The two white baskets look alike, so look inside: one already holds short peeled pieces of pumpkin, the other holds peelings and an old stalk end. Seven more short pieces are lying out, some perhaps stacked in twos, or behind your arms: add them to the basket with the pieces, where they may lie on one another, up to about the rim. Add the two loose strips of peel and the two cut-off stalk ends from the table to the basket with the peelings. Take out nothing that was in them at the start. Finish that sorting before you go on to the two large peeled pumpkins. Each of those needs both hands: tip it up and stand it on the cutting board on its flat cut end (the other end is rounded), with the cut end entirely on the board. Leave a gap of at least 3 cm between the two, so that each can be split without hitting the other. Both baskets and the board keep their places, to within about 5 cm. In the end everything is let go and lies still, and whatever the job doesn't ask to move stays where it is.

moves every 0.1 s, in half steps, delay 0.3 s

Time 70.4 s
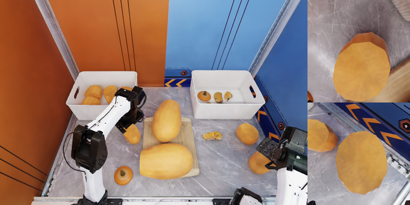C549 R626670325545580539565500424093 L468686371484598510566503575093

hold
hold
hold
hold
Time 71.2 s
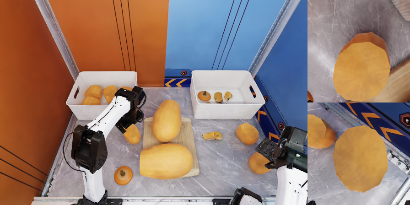C549 R625672324544582537564500423093 L468686371484598510566503575093

R528534532504494496500 L510522507503534497500
R528530532505494494500 L511522505504534496500
R529530533505496494500 L506532508504522496500
R532534533505496494500 L500542511504512496500
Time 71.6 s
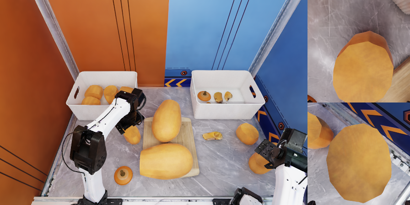C549 R628678325543583536564500423093 L468689370484598511575505566093

R532538533504496496500 L498546514504506496500
R531536532504496496500 L499544516504504496500
R524518528505496494500 L499532516
R518502522507496493500 L499532516
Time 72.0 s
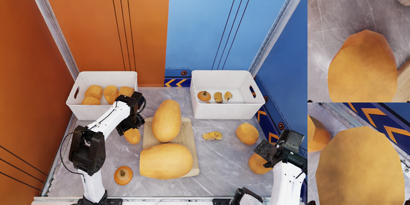C549 R631685328542584535564500424093 L468694370485598512582505558093

R513490515507496493500 L498536514
R510492512505496494500 L496540510
R509494508504496496500 L497536509
R507494507504496496500 L497534509497498497500
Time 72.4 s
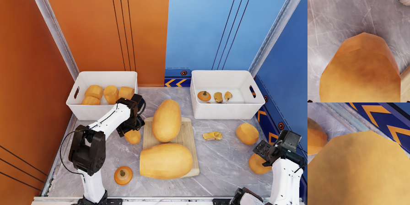C549 R633690331541584535565500424093 L469698371486598514582504556093

R504496504 L497536509
L497542506
L496546504493500499500
L496546504493500499500
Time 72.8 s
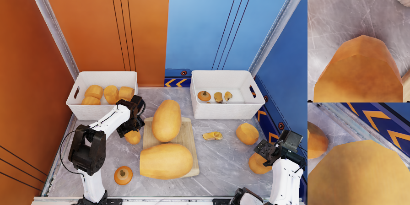C549 R635690332542583537565500424093 L468700372487598516582502556093

L496538504493500499500
L497532503
L497530500
L497528500
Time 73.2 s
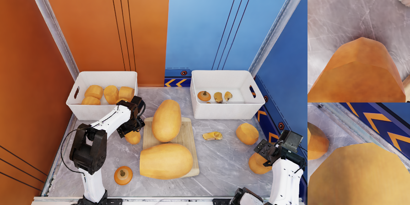C549 R635689332543582537566500425093 L468702372487598515582502556093

L497528500
L496528499
L496526499
L497516500
L500504500
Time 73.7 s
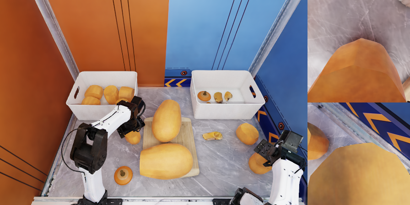C549 R635689332543582537566500425093 L468704373487598515582503556093

L500500500
hold
hold
R500502500499502501465 L497498500501498501465
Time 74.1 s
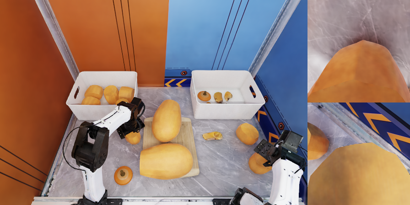C549 R635689332543582537566500425093 L468706373487598513582503556093

R500502500499502501465 L497498500501498501465
R511466505504504493471 L493462499503498503470
R522432512512506487471 L489426498504498504470
R503402520512502487471 L484382496507502504470
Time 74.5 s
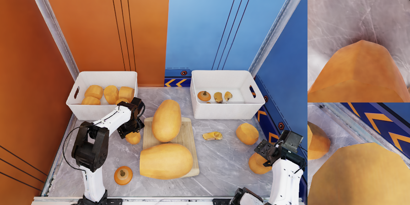C549 R634689332542582538566501425089 L468706373488598513583503556089

R487370529512498487490 L481344496510506504472
R497376535517498485490 L485360505514506502472
R483392547521494487490 L482358510523508502472
R468420546518492490490 L476362511526510502490
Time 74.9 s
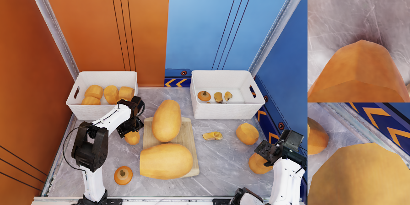C549 R633687330540585535566499425089 L467702371486599509583506556087

R448430547514486494490 L471356511527512503490
R466430545518490492490 L475374512527510503490
R472422545522492491490 L472370521533512503490
R466422548525492491490 L470366524534514505490
